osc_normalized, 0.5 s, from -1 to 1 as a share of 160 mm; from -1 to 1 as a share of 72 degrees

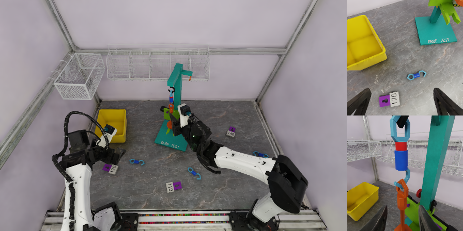R 379 38 303, 89 46 1, 46 -89 0, 44. L 266 315 198, 63 -30 -72, -43 -90 1, 93. Camera -102 56 877, 63 -1 -77, -1 -100 1

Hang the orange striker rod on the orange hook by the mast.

[0.079, 0.037, -0.010, 0.002, -0.002, -0.001, 0.05, 0.000, 0.000, 0.000, 0.000, 0.000, 0.000, -1.00]
